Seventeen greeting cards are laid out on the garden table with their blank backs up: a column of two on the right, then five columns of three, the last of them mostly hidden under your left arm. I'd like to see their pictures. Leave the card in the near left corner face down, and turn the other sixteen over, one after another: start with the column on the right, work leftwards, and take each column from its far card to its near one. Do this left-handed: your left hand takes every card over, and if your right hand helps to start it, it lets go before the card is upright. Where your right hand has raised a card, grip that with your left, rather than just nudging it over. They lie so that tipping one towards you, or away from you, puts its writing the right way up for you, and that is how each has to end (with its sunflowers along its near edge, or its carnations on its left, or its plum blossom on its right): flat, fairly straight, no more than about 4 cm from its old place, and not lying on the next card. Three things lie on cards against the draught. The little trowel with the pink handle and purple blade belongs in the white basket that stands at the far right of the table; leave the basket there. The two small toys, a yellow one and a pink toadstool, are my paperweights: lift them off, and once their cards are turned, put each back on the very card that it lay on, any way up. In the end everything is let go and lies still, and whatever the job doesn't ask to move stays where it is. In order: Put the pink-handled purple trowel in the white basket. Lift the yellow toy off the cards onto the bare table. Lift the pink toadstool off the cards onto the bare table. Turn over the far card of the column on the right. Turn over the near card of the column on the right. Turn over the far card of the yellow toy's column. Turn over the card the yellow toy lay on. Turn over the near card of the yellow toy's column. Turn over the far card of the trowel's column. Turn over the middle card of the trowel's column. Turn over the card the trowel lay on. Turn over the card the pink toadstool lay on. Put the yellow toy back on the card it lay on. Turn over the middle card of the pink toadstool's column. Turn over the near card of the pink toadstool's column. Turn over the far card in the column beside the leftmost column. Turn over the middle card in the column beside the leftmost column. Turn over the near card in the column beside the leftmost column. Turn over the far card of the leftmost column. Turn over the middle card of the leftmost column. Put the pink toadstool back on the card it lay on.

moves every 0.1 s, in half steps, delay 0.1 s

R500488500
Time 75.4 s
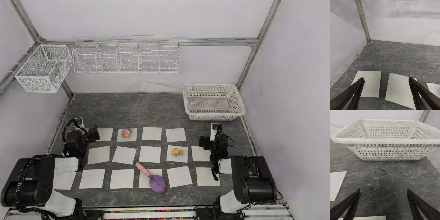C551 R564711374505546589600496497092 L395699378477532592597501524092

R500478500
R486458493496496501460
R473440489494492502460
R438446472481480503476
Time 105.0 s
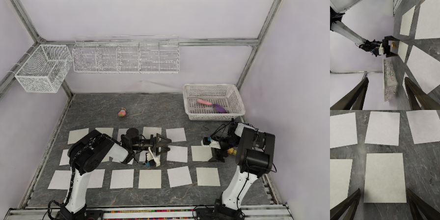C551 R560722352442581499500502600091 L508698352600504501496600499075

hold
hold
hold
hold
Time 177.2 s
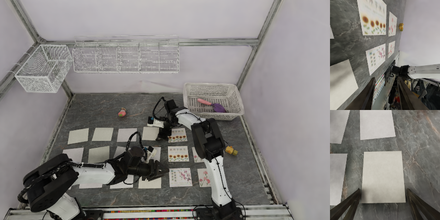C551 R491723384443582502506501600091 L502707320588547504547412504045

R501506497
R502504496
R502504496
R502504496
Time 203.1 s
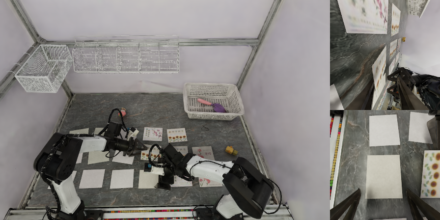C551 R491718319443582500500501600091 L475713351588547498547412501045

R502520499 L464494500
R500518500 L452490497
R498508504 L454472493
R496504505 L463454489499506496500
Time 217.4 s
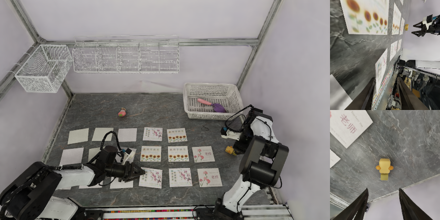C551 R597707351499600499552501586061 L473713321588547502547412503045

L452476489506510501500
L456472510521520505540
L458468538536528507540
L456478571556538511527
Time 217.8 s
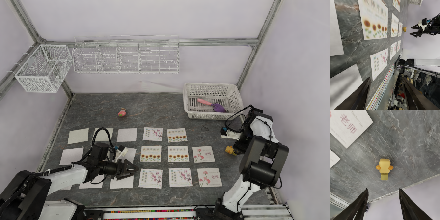C551 R597707351499600499552501586061 L465709325588547504548412497074

L450496582568548514507
L446508585576556516500
L446506588582560514500
L447502586584564513500
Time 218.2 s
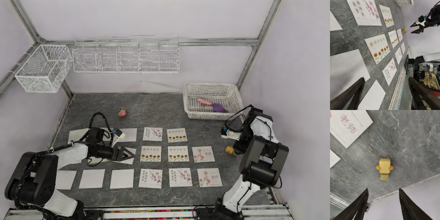C551 R597707351499600499552501586061 L457708344585552506550423461091

L450500587584564510500
L450500587583566509500
L450500587580566508500
L452502586577564506500
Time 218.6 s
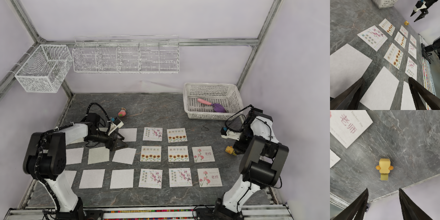C551 R597707351499600499552501586061 L446709367583555507535458416091

L453502580574562506500
L463514556560554503500
L473524538547544502500
L487530506524532500500
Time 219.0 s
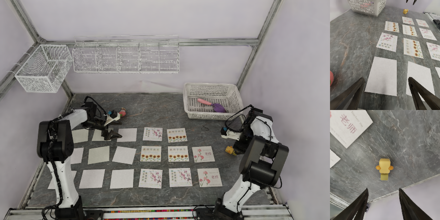C551 R597707351499600499552501586061 L440710382583556507515491402091

L498528489509520499500
L503524483501512497500
L504522485496506498500
L504520485493504497500
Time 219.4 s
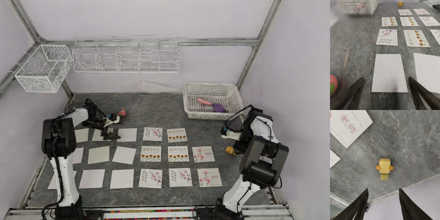C551 R597707351499600499552501586061 L438715384583556505505501400091

L503520486492502498500
L503516483491502497500
L503512483491502497500
L505510482489502498500
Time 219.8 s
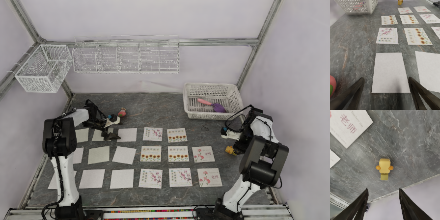C551 R597707351499600499552501586061 L438716384583556505504503400091

L503508483489500498500
L503508483489500498500
L503508483489500498500
L503508483489500498500
L503506483491500497500
L504502488493500497500
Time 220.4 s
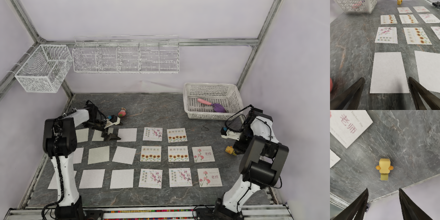C551 R597707351499600499552501586061 L438718383583556503503501400091

L503498493
L502496499
L503496501
L501496502
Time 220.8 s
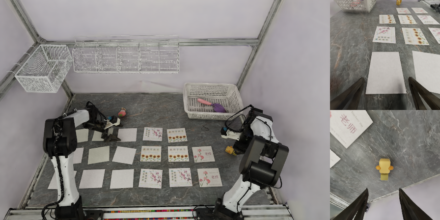C551 R597707351499600499552501586061 L438718382583556502503498400091

L501496502
hold
hold
L496506501
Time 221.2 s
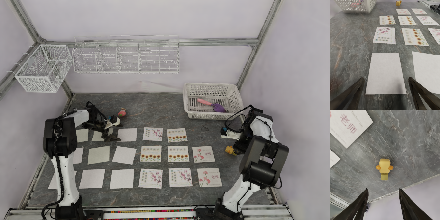C551 R597707351499600499552501586061 L439718382584555502503498400091

L493514500500498500500
L493518500
L494522499
L497518502
L498514504
L497510507
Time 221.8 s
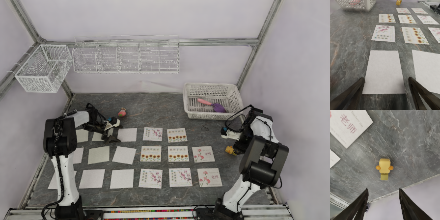C551 R597707351499600499552501586061 L438720381584555501504497400091

L497508507
L498506504
L498506504
L498504504
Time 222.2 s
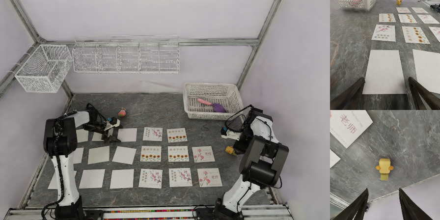C551 R597707351499600499552501586061 L438721381584555502504497400091

L498504504
L498504504
L497504502
hold
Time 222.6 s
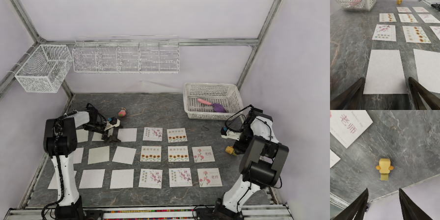C551 R597707351499600499552501586061 L438721382584555502504498400091

hold
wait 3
R502510499
R502518499500502500500 L502502499
R503538498500504500500 L502504499
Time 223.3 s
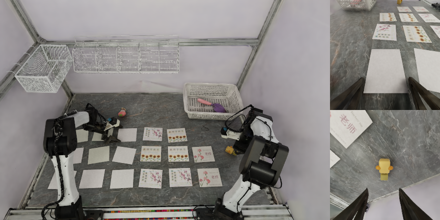C551 R597708352499600500552501586061 L438721382584555503504498400091

R504558492498508501500 L500504500
R504568492498508501500
R507568496500508500500 L501502502
R507552500502506499500 L501502502
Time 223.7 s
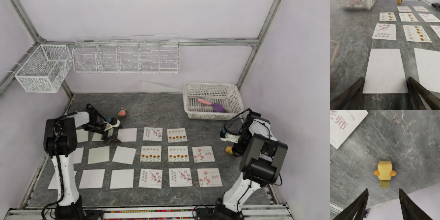C551 R597717351499600498553502584061 L438722382584555502504498400091

R506538501 L501502502
R503526501 L501506502
R501520497 L500510500
R500516493 L500508500
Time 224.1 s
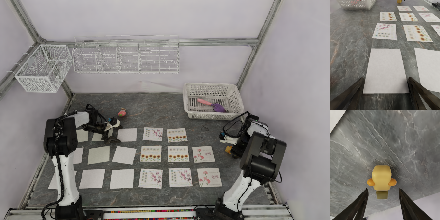C551 R598720352500600500554500584061 L438722382584555503504498400091

R499512491 L502504499
R499510491 L501506497
R498510489 L501506497
R498510489497504502460 L501506497499500503494
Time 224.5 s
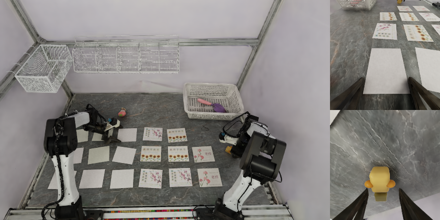C551 R598721352500600500554500584061 L438722382584554503504499400091

R498508489497502502460 L501506497499500503494
R498506494498502501468 L501506497
R498502497500500500488 L501506497
R499502498500500500490 L499506498
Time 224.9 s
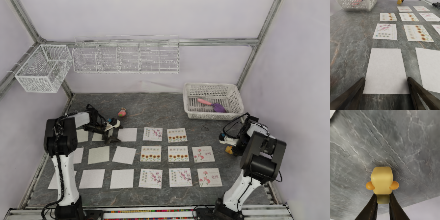C551 R598722351499600499555501583019 L438722382584554503504499400088

R499500498500500500491 L498506497
R499500498500500500491 L498506497
L498492497
L498480497
L496468498
L496456498
R499494498 L496456498
R499486498 L498458501
R499464498 L499458506
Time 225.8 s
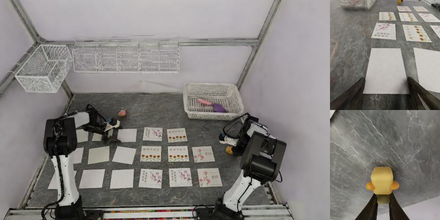C551 R598722351499600500555501583019 L438722381583555502504496400088

R499444498 L498460508
R500420500 L500460510
R503400508 L500460510
R504404509 L501462512506500498500
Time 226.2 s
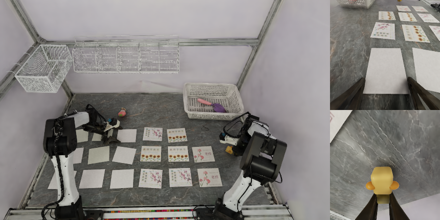C551 R597718350498600497555503583019 L437722380583556501504495400088

R501418502 L502466513508500497500
R498446497 L503478508505500497500
R498462497 L504490502
R500468500
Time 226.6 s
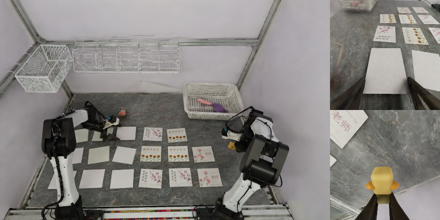C551 R597710350498600497556503583019 L437717382582557503505498400088

R503468505
R503468508505500497490
R504472509505500497490
R503482505
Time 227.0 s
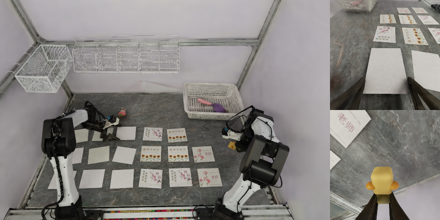C551 R598708351498600498556502583019 L437717382583556503505498400088

R503494501
hold
hold
hold
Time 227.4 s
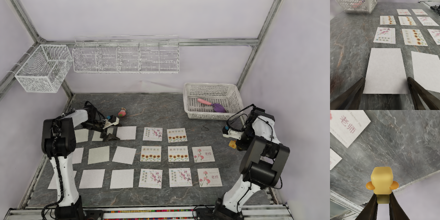C551 R598706351499600499556502583019 L437717382583555503505498400088

hold
L498504501
R484502501502496499490 L501490502486490500500
R467500501500490500490 L504478502470480499500
R425500500500482500490 L510458500440460497500
R386500500500474500490 L514438503415444495500
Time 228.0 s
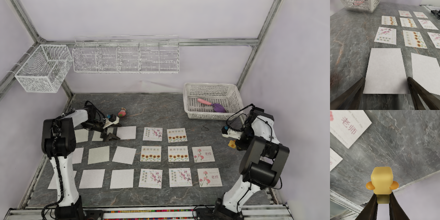C551 R596705351499600499554501584019 L437716382583555503510489401088

R355502497500468500490 L520424501392430494500
R346502498500466500490 L526418502379422493500
R346502498500468500490 L527426496367418493500
R346504498500468500490 L525434495360414493500
